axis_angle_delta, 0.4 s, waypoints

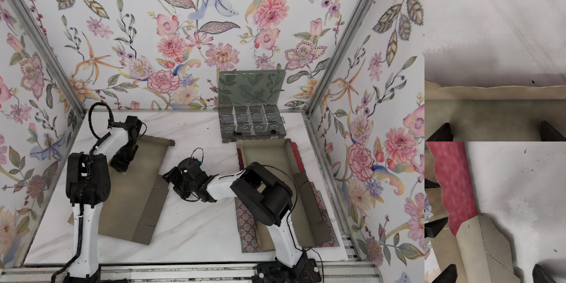R 358 72 38, 44 65 -62, -35 -51 -79, 69. L 486 275 17, 11 37 -92, 95 -30 0, 80. Camera -108 -28 900, 60 -8 -79, -11 -99 2

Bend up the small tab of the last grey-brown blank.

right position: 0.1 1.0 -0.4; rotation: -0.93 0.37 0.02 0.7; gripper: 7.0
left position: -0.1 0.1 -0.8; rotation: -0.84 0.54 -0.02 0.9; gripper: 8.0
